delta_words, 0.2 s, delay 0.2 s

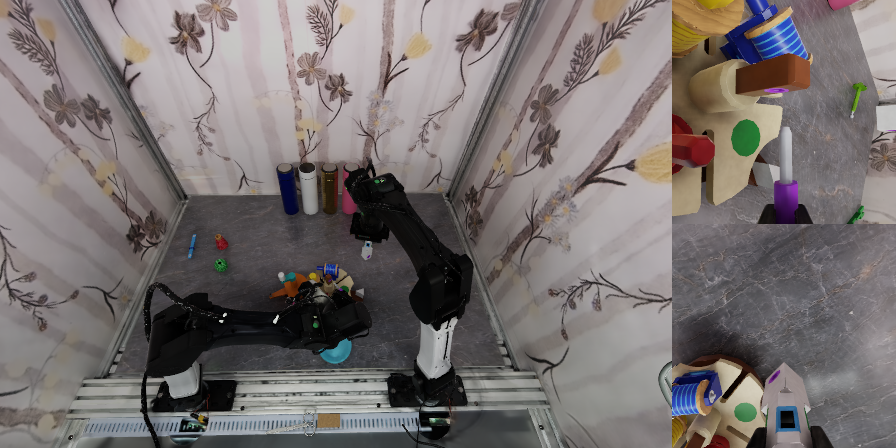R 99 666 498, 5 98 19, 98 -1 -21, 22. L 23 755 364, 22 56 80, 49 -77 40, 10. Camera 877, 0 77 64, 100 0 0

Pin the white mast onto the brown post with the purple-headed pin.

R left 47 up 22 near 29 tipaway 2 tipright 1 close 22 L right 0 tipaway 0 close 10
